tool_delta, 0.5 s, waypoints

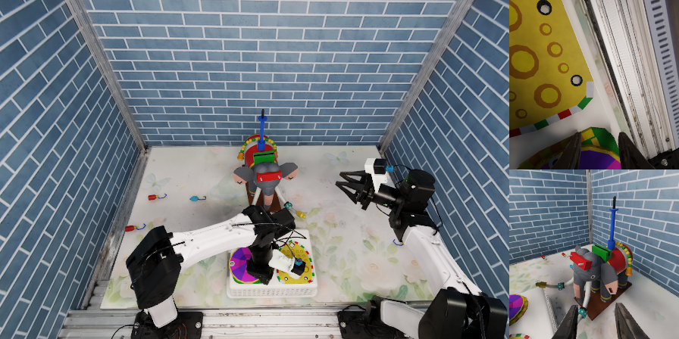R 266 581 448, -86 5 50, 50 0 87, 34. L 48 773 236, 17 95 -28, -34 -21 -92, 36. Camera 882, 1 77 64, 100 -1 0

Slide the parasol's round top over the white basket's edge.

R500500500500500500501 L478502501495496492501
